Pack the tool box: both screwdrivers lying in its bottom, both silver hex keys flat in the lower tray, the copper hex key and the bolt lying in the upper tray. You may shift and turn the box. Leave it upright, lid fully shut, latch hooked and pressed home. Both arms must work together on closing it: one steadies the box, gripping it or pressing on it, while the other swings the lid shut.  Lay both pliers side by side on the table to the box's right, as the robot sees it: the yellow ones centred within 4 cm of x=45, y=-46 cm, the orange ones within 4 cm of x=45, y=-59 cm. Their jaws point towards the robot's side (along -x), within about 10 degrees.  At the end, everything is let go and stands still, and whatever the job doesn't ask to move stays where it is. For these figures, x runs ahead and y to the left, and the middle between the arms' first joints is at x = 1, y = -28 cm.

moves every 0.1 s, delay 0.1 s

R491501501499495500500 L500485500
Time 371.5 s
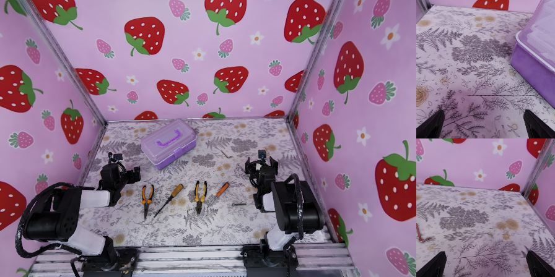C551 R551696381507526596599488496093 L393712374496555583599495509093

R483502503498490500500 L500470499
R476503504498486500500 L500454501
R479501504499487500500 L500456505
R475499506499486500495 L502459505501501500500
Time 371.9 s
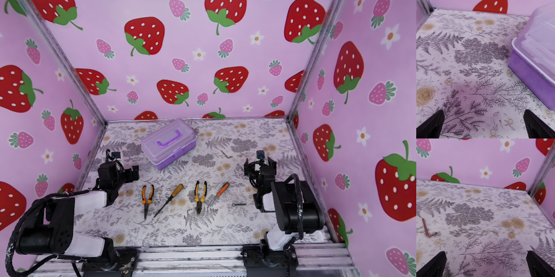C551 R548698381499529596599488504093 L393701374496553585600495508092

R471499508499484500495 L504465501497502500500
R467499509499482500500 L506457502498503500500
R474498508500485500500 L505461503
R472499507500484499500 L514465506499508501495
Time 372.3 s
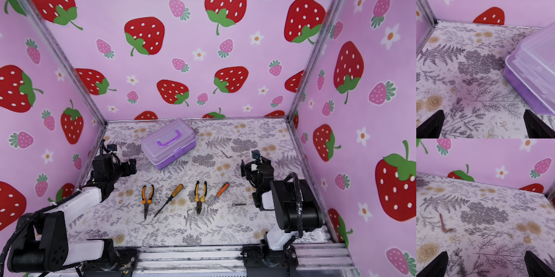C551 R540700382487531594598489518088 L393691375496554584600495508092

R468499508499482499500 L524472507497514502495
R467498509499481500500 L528471510497516502500
R462498509499478500494 L535474514498520502494
R458501507498475500494 L539484515497523503494
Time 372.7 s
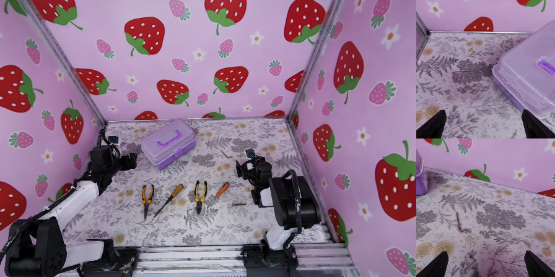C551 R533700384473533590594489532086 L400683377505556583600497496086

R452503506497472500494 L545493516496526504493
R450503506497471500500 L547494516496528504495
R449504505496470500500 L548493517497529503493
R449505503496470500500 L547491518498529503495
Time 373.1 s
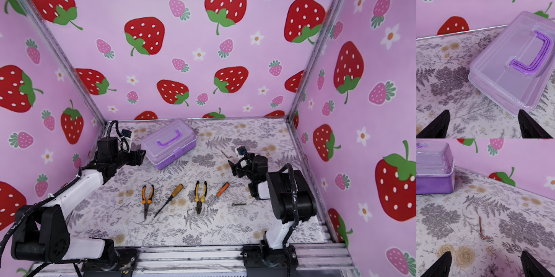C551 R519702388451536580583490555080 L412684383523562575596499472077

R450506501495470500495 L548492517499529502493
R450506499495470500495 L549493516499529502495
R451507499495470500495 L549494515499530502493
R451507498495470500500 L548493514499530502495
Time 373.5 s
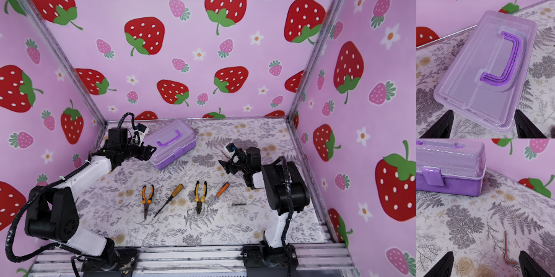C551 R504703390432538563565492575075 L425685389539566564585500448069

R465506495495477501500 L535492508499522501500
R468506493495479501500 L532493505499520501495
R471505492495480501500 L529494503499519500495
R470505495495480501500 L530494506499519500500
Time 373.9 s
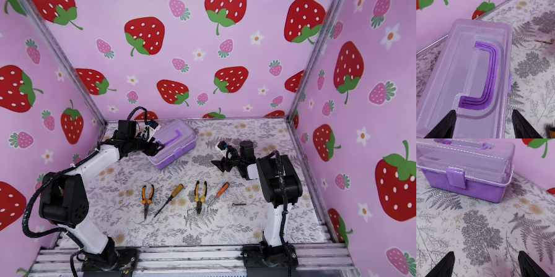C551 R494705391421540547549495587073 L434685393549568554574500433063

R476503494496484501500 L524495504499515499500
R479504493496486501494 L516494499499511499500
R481504492496487501494 L510493497500507499500
R481503494496487501500 L508491498500505498500
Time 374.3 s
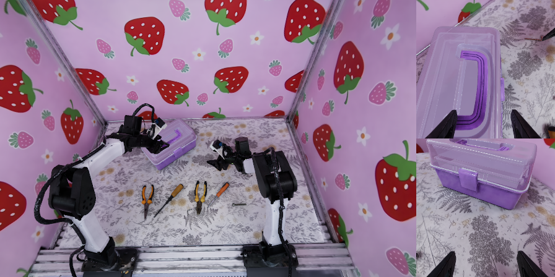C551 R488706391417541537539496592068 L438686394553570548567499426062

R482502494496488501500 L507491500501504498500
R484501494496489501500 L507490500501504498500
R485502493496489501500 L507491501501504498500
R485502493496490502500 L506492501501503498500
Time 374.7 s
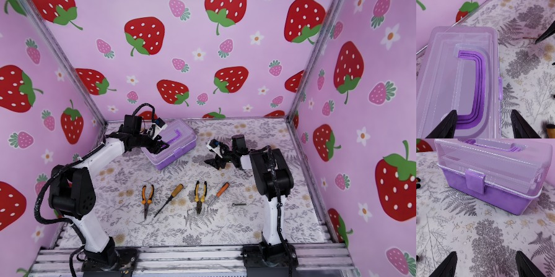C551 R484706392414542530532497595068 L438684394555569547566499425062

R486502493496491502500 L504496500
R489501493497492502500 L502500499
R491500493497494502500
R493499494498495502500
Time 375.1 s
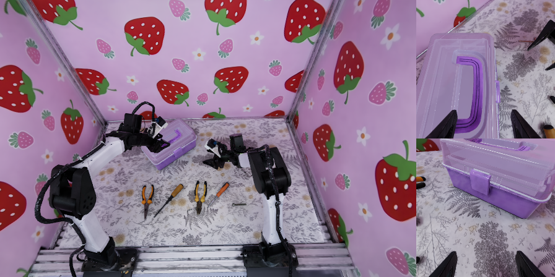C551 R482707391413542526528498596068 L439684394556569546564499423062

R494499494498495502500
R494499494498495502500
R494499494497496502500
R494499496498497501500
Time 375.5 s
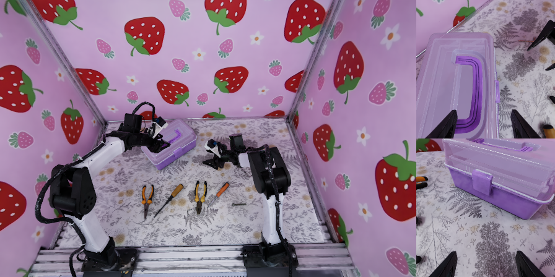C551 R482707391412542523525499597068 L439684394557569546564498423062

R496499497498498501500
R498499498
hold
hold
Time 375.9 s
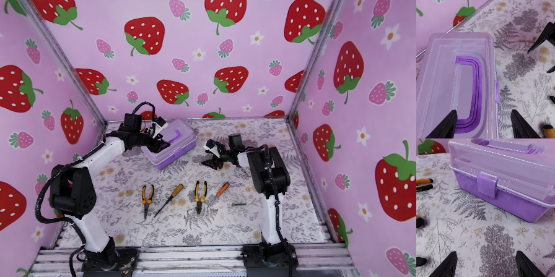C551 R480707390411541521524501597068 L439684394557569546564498423062

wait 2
L504510504
L508520507501500499500
L510526509
L508529509
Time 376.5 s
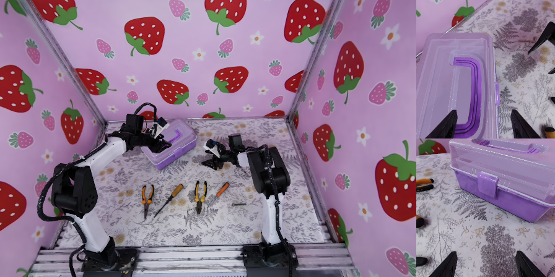C551 R480707390411541521524501597068 L442687395557568546563499422062

L505525506
L502519504
L500513502
L499510501
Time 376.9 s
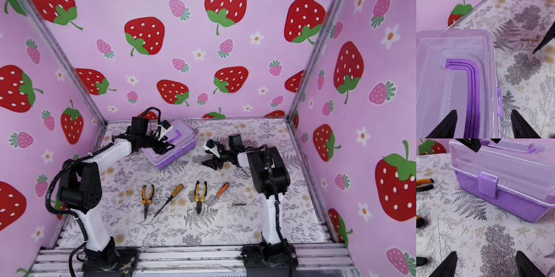C551 R480707390411541521524501597068 L444691397558567546562500422062

L498510500
L497512499498498500500
L497512498498498501500
L497511498498498501500
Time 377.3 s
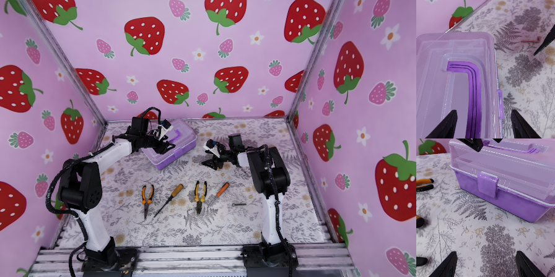C551 R480707390411541521524501597068 L444691397558567546562500422062

L497509498498498501500
L498506500
L498503501
L499503500
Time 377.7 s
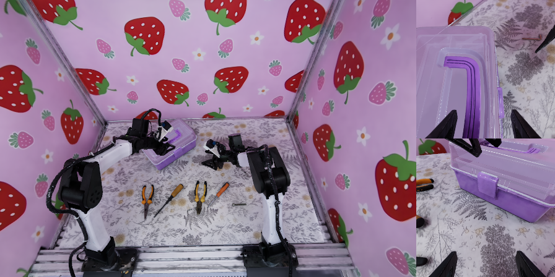C551 R480707390411541521524501597068 L443693397557568546563499423062

L499502499499499500460
L499502499499500500460
L499503498499500500460
L499503498498500500460
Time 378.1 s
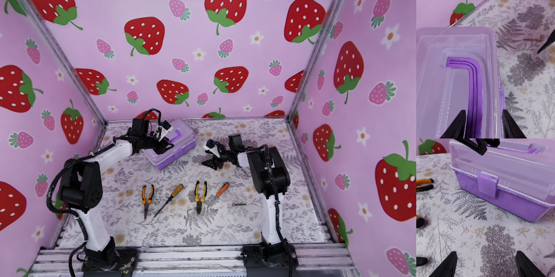C551 R480707390411541521524501597068 L443693397557567547564500423042

L499503498498500500460
L499503498499500500460
L510502492498493500490
L520503487498486499490
L528503482498479499490
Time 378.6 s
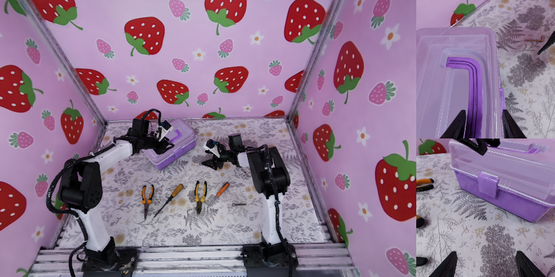C551 R480707390411541521524501597068 L445693397555566550567500426042

L532503479497476499490
L531503479496475499490
L528503481496474499490
L515503486496480499490
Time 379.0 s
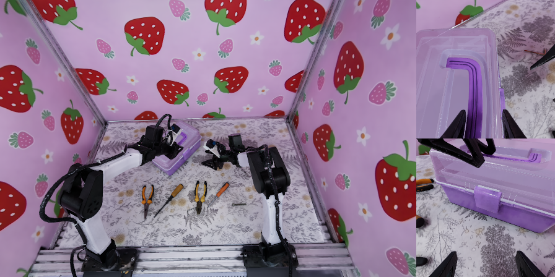C551 R480707390411541521524501597068 L458693391544566561581500441042

L511503487496480499490
L508504488496481499490
L509503488496481499490
L504503491496485499490
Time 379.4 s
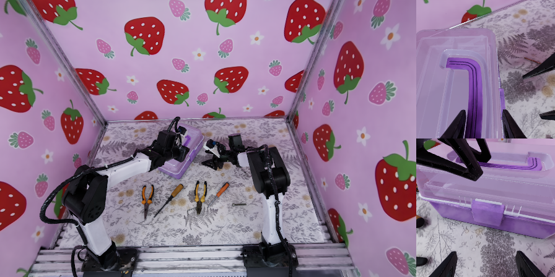C551 R480707390411541521524501597068 L464693388534566567589500454042

L503503493496487500490
L503503494496488500490
L505503493496488499490
L506503494496488499490
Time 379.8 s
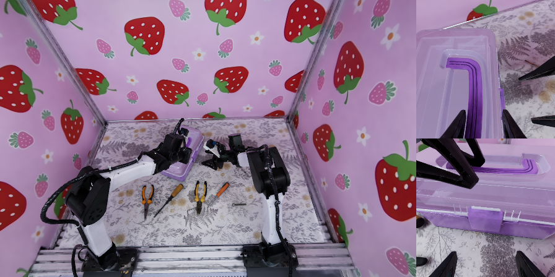C551 R480707390411541521524501597068 L466693386528566570593500464042

L505503494496489499490
L506503494496489499490
L505503494496490499490
L503503496496492499490
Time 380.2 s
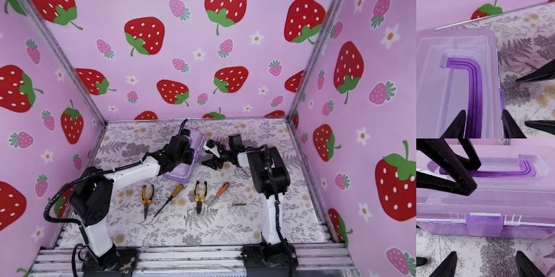C551 R480707390411541521524500597068 L468693386523566572595500470042

L500503497496495499490
L499503497496496499490
L499503497496497499490
L499503497496497499490
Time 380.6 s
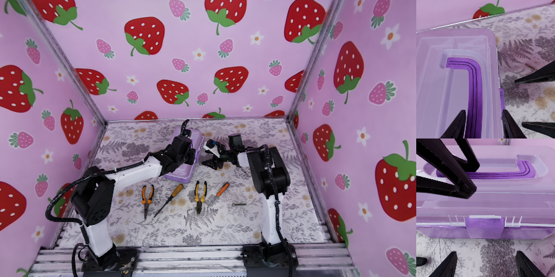C551 R480707390412541521524500597068 L469693385521566572596500472042

L499503498497497499490
L499503498497498499490
L499503498
L499503498
